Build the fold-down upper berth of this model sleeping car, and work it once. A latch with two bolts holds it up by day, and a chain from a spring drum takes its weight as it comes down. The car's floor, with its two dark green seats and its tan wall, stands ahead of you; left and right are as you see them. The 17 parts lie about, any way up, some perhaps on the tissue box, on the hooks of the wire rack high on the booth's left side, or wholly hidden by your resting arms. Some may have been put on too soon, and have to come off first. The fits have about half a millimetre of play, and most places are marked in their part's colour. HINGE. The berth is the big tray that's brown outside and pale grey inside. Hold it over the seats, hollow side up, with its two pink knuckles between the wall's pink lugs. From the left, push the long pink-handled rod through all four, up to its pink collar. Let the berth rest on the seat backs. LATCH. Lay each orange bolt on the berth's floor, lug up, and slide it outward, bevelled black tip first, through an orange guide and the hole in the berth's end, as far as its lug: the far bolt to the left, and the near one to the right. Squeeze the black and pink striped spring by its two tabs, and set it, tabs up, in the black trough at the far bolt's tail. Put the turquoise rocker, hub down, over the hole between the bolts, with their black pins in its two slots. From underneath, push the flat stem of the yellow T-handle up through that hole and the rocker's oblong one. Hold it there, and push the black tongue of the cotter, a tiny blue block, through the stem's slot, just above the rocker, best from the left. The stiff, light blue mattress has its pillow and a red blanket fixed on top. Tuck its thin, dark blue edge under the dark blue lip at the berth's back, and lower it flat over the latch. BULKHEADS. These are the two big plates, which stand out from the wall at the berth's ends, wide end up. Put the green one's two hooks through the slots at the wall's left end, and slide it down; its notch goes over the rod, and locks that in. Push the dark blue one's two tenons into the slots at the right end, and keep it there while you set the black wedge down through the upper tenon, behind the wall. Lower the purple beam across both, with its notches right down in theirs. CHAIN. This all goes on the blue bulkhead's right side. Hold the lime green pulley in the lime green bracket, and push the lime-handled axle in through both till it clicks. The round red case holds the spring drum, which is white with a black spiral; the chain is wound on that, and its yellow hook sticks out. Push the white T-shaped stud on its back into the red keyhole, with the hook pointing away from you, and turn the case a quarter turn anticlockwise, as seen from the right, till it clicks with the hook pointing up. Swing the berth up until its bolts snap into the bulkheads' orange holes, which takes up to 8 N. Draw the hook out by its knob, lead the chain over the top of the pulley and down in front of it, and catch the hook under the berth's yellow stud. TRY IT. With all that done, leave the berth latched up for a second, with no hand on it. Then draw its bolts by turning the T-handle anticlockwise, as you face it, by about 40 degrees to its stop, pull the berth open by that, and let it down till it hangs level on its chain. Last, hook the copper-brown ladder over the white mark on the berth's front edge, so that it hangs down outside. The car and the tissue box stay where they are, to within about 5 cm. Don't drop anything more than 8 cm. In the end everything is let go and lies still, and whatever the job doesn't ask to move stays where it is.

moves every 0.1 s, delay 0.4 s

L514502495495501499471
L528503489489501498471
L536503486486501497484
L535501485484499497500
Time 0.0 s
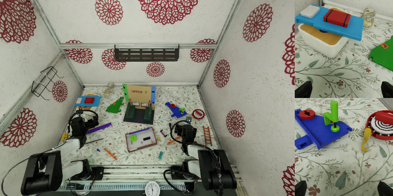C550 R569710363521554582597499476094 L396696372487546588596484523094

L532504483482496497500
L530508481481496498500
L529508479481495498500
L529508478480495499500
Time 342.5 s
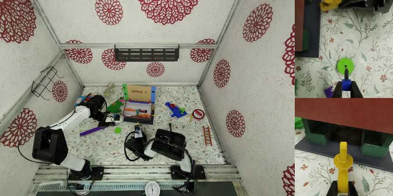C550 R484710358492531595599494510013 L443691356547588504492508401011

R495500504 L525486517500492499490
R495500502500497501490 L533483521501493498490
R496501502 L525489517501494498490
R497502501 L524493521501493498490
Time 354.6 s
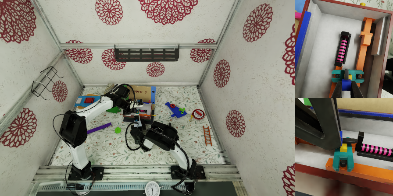C550 R483702378493511599600494508013 L479686381554583517509514401011

L502507501
L502507501
L501507500
L500507499
L499507499
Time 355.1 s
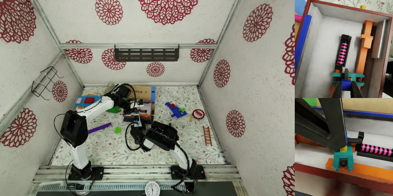C550 R483702378493511599600494508013 L480686381554583517510514401011

L499507499
L499506499
L498506499
L498505499
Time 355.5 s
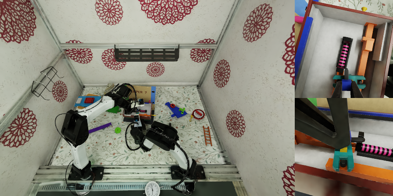C550 R483702378493511599599494508013 L481687381554583517510513401011

R500498500 L498505499
R499498500 L498505499
R499498500 L498504499
R500498500 L498500498499499501490
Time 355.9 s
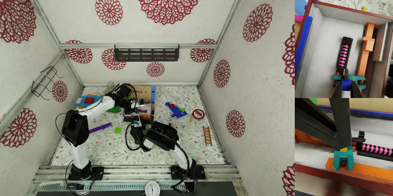C550 R483703378493512599599493508013 L481687381554583516510513401011

R500498500 L497496497499498501490
R500498500 L493496496
R499498500 L489496495
R500498500 L485497495
R500498500 L482497494
R500498500 L483497493
R500498500 L482497493
L480497494
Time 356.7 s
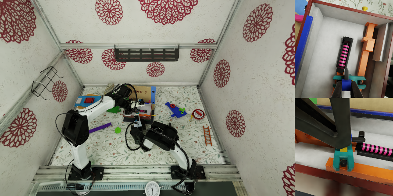C550 R483703378493512599599493508013 L481687381553583517511513401011

L479497494
L481499495
L483501495
L485501495
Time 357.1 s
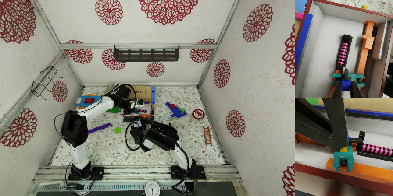C550 R482702378492511599599493508013 L480687381554583517511513401011

L486501495
L486501495
L486501495498499502490
L486501495498499502490
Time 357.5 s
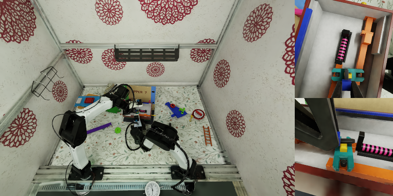C550 R482702378492511599599494508013 L478687380554582517511513401011

L486501495498499502490
L487500495498499502490
L491500496
L496500498
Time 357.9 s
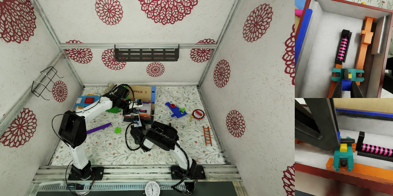C550 R482702378492511599599494508013 L478687380555582517511513401011

L498500498
L499500499
L501498500
L503496503
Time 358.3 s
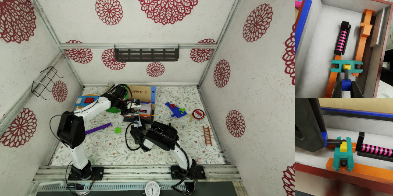C550 R482702378492511599599494508013 L475687380554583516512512401011

L503496503
L503496502
L503496502
L503496502
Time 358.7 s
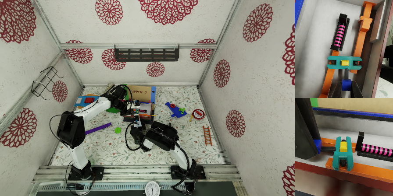C550 R482702378492510599599494508013 L474688379552584515512510401011

L503496502
L503496502
L502496502
L502496502
L502496502
L502497502
L502497502
L502497502
L502497502
L502497501
L502497501
L502497501
L502497501
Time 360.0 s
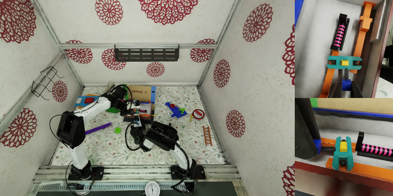C550 R482702378492510599600495508013 L474688379552584515512510401011

L502497501
L502498501
L502498501
L501498501
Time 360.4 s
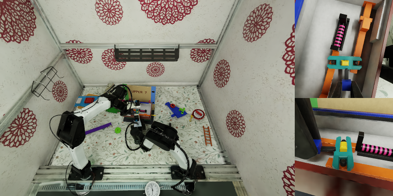C550 R482702378493510599600495508013 L474688379552584515512510401011

L501498501
L501498501
hold
hold
